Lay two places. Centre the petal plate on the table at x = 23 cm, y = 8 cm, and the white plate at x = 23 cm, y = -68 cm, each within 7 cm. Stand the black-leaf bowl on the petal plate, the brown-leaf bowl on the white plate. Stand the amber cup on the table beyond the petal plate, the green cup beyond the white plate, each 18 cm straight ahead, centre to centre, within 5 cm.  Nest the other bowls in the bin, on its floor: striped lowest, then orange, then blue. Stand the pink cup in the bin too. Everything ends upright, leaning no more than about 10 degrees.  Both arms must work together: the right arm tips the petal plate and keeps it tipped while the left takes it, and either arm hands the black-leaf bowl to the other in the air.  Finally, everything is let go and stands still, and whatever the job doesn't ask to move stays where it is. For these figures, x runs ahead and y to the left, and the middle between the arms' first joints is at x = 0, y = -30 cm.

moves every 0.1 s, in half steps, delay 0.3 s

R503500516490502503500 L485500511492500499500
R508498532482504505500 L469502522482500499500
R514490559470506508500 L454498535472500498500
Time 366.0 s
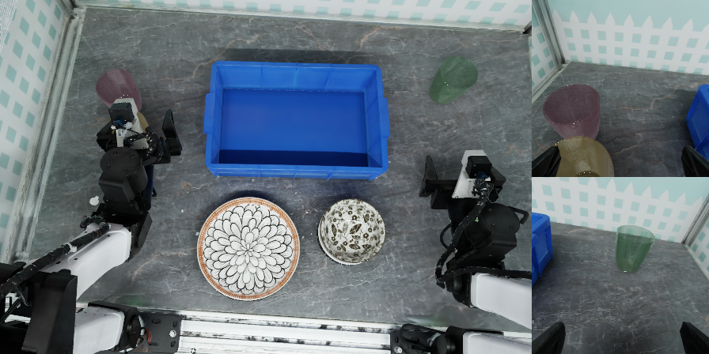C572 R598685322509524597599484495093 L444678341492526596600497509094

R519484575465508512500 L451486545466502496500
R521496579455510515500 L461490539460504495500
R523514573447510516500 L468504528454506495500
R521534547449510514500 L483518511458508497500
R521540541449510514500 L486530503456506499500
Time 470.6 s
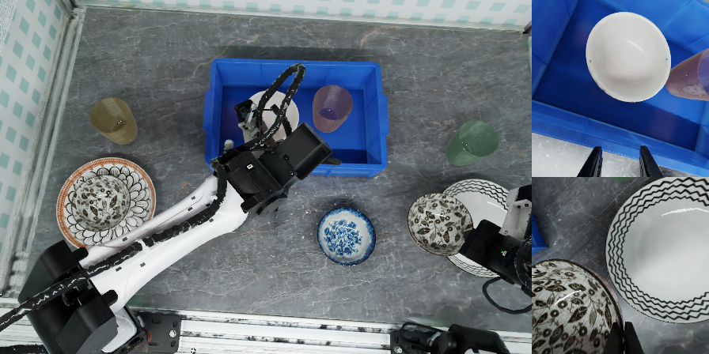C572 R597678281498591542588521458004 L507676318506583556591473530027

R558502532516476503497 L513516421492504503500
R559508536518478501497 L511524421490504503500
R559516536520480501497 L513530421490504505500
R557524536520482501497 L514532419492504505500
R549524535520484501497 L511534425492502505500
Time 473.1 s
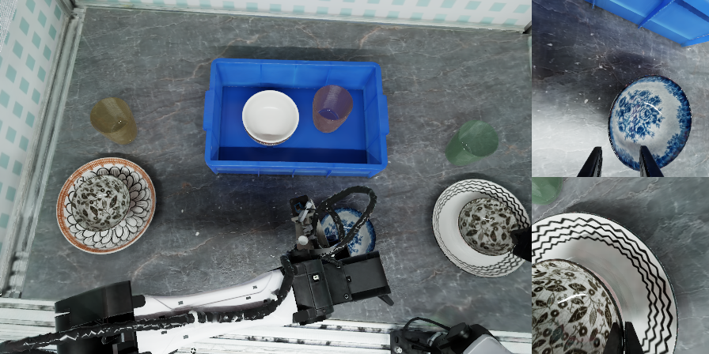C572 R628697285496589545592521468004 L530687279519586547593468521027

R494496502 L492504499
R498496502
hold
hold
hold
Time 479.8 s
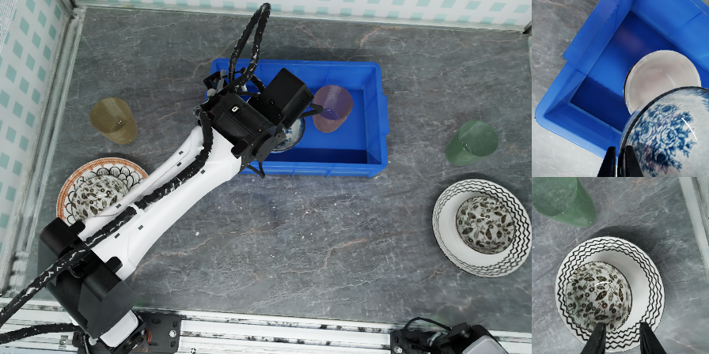C572 R629672285493587549592524470027 L494672327492591541584484552005

R490484499494500504500 L519472543515500487495
R494482500 L515476543515500489495
R496484502 L513478543515500489495
R496488502 L515478539515500489495
R496492500 L515482537513500491495
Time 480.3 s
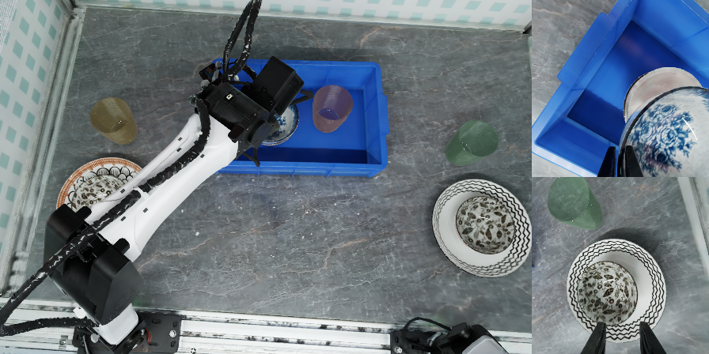C572 R628667285492587549592525470027 L492675333491591541583484553005

R496490502 L512486535511500491495
R496490502 L512490533512500493495
R496494502 L514484529511500491495
L516480525511500491495
R498502500 L515480521511500491495
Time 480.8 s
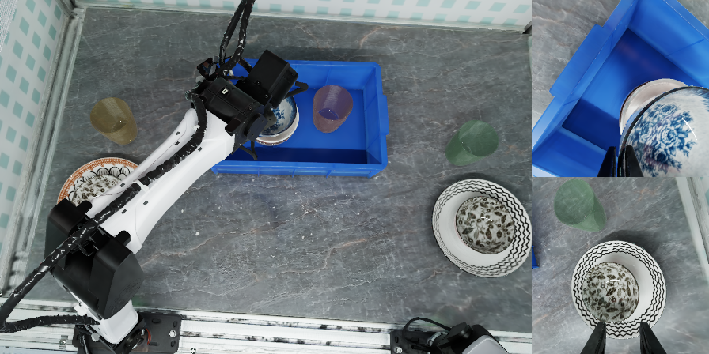C572 R628664286492587549592525470027 L491676336492590542583483553005

R498502500 L515480519510500493495
L513480519510498493495
L513480517510498493495
L513480517510498493495
L511480515510498493495
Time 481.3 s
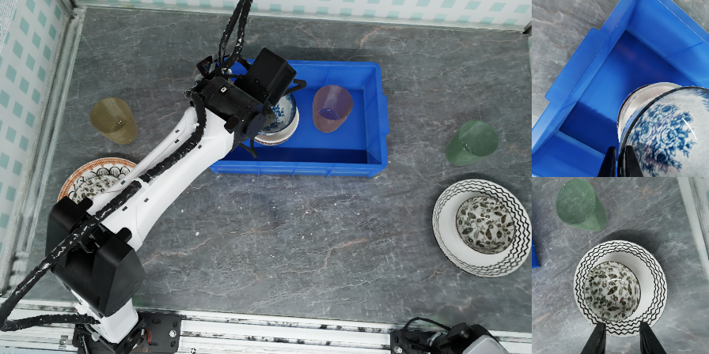C572 R627663286491588547592525470027 L492676337493590542583482552005

L509482513508500495495
L507484510506500496495
L504488506
L502492502
L500496500
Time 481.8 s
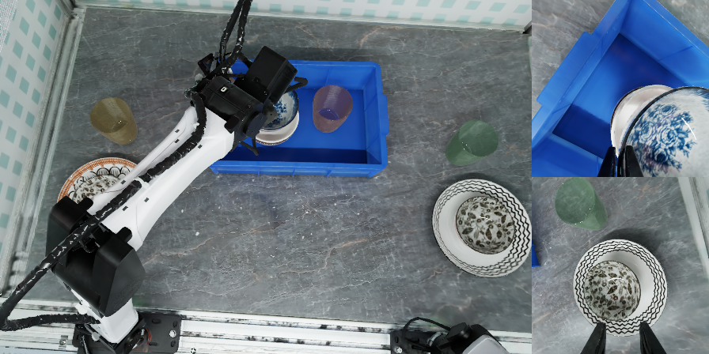C572 R627663286491588547592525469027 L493675339495589545583479552005

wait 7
L500508500
L502520500
L502532502500500502495
L500544500
L498556496
L496560494494500504495
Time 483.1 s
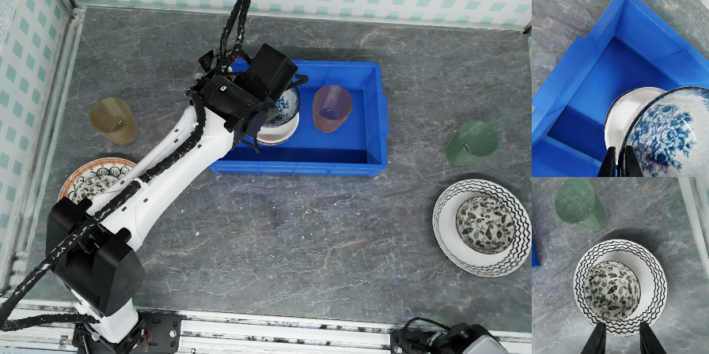C572 R627663286491588547592525469027 L494674340496588547582476551005

L498548494
L498548496
L498552494
L495556492494500504495
L495550492494500504495
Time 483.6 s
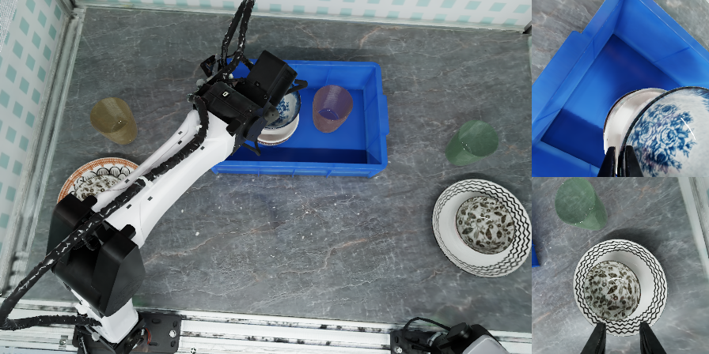C572 R627663286491588547592525469027 L494678341497588548582475551005

L496548494494500504495
L498548494496500504495
L495552492494500504495
L493554490494500506495
L495548492494498506495
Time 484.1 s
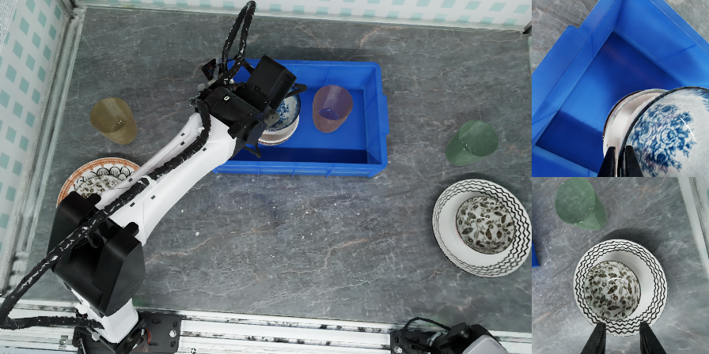C572 R627663286491588547592525469027 L494681341497588548582475551005

L495540492494498504495
L495536492494500504495
L493534490494500506495
L493534490494500506495
L493534490494500506495
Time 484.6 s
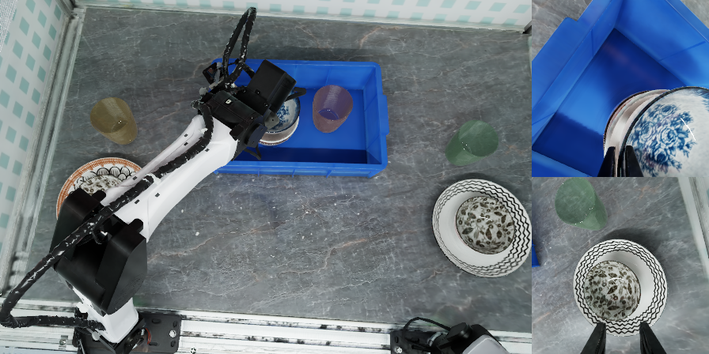C572 R627663286491588547592525469027 L494684341497588548582475551005

L493530490494500506495
L495520492
L496508498
hold
hold
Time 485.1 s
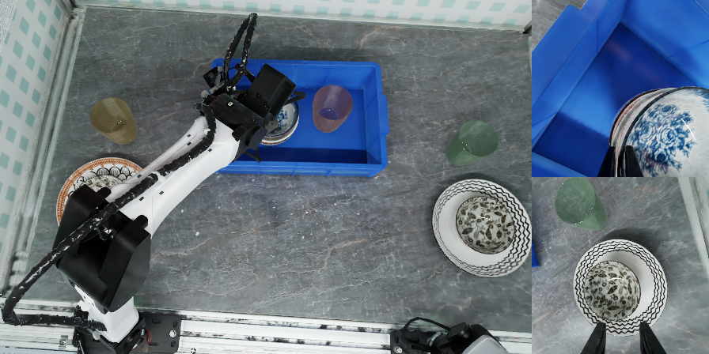C572 R627663286491588547592525469027 L494687340496589546582477552005

hold
L498498498500500502523
L498498498500500500523
L497474488500500500518
L498450478
L499410480
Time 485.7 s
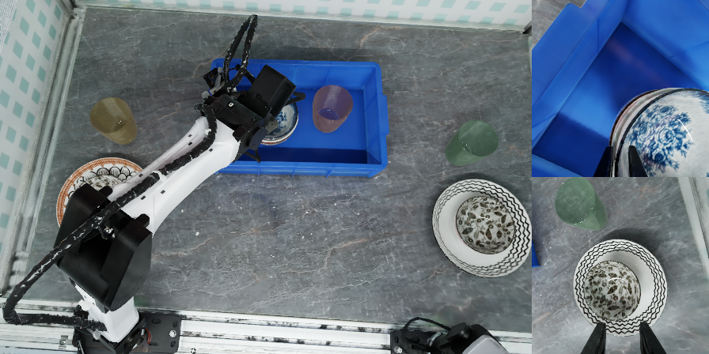C572 R627663286491588547592525469027 L494687341495588547582477552018

L499368490
L500354498
L490370495
L481426481490502505500
L482470475488502507500
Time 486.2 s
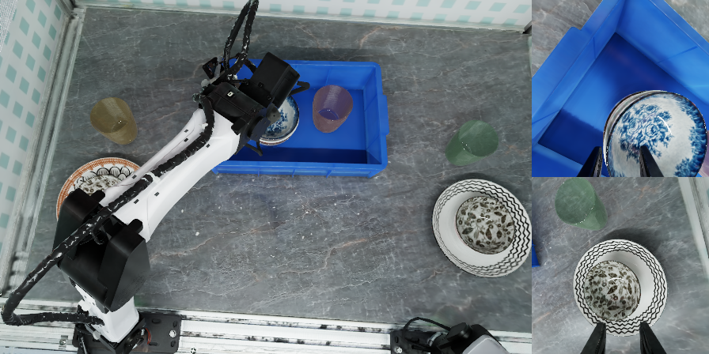C572 R627663286491588547592525469027 L495677342496588548582475552027

L484504473485502509500
L487510479487502509500
L491506485490502507500
L495502488494502504500
L497500492
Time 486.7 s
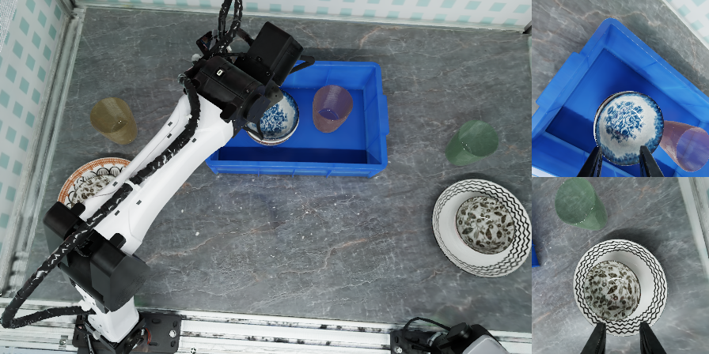C572 R627663286491588547592525469027 L495663342496587549581474552027

L500500496
hold
hold
hold
hold
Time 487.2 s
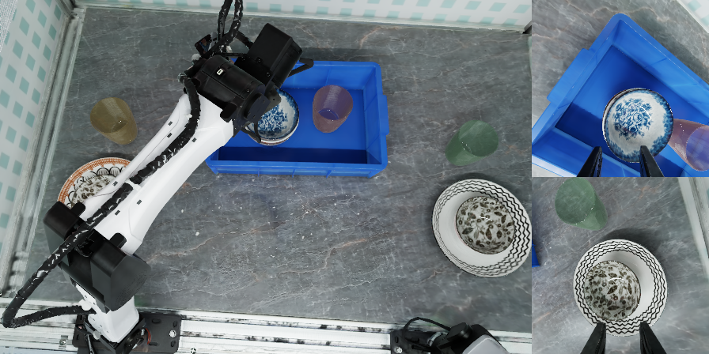C572 R627663286491588547592525469027 L493664340494588546582478553027

hold
hold
hold
hold
hold
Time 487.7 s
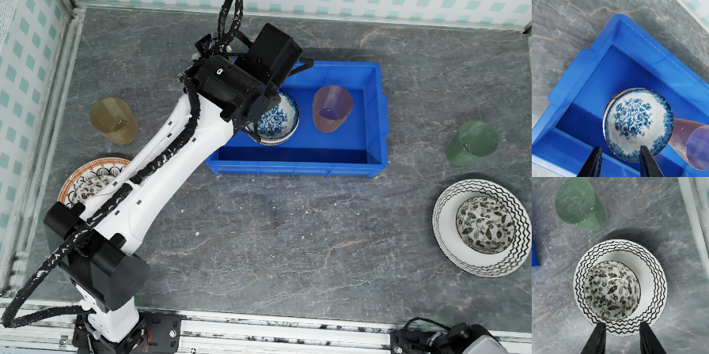C572 R627663286491588547592525469027 L493664340494588546582478552027

hold
hold
hold
hold
hold
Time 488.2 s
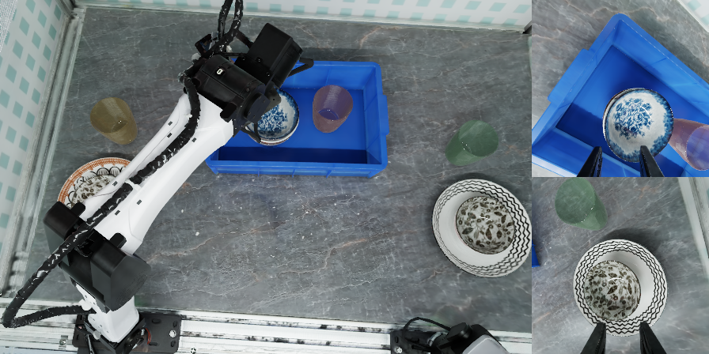C572 R627663286491588547592525469027 L493664340494588546582478552027

done
